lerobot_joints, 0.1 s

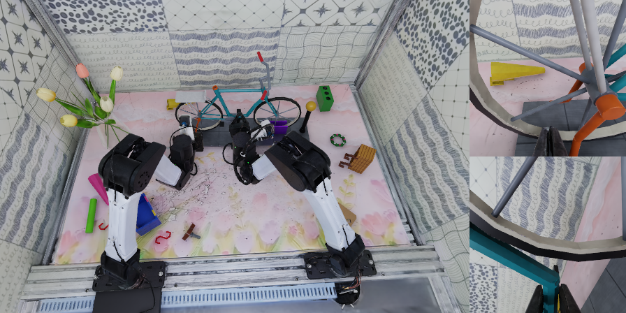R joints 38 135 66 69 41 79, 501 -45 101, 100 -4 -2, -3 -20 -98, 12. L joints -27 126 49 66 -22 -3, 490 137 59, 98 -6 -21, -6 -100 -1, 0. Camera -117 2 858, 51 -2 -86, -5 -100 -1
{"right_j1.pos": 37.5, "right_j2.pos": 134.7, "right_j3.pos": 66.3, "right_j4.pos": 68.9, "right_j5.pos": 41.1, "right_j6.pos": 78.6, "right_grip.pos": 14, "left_j1.pos": -26.5, "left_j2.pos": 126.4, "left_j3.pos": 48.8, "left_j4.pos": 66.5, "left_j5.pos": -22.4, "left_j6.pos": -3.0, "left_grip.pos": 0}

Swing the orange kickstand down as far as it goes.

{"right_j1.pos": 37.5, "right_j2.pos": 134.7, "right_j3.pos": 66.3, "right_j4.pos": 68.9, "right_j5.pos": 41.1, "right_j6.pos": 78.6, "right_grip.pos": 0, "left_j1.pos": -29.3, "left_j2.pos": 127.4, "left_j3.pos": 50.4, "left_j4.pos": 61.8, "left_j5.pos": -25.7, "left_j6.pos": -5.6, "left_grip.pos": 0}
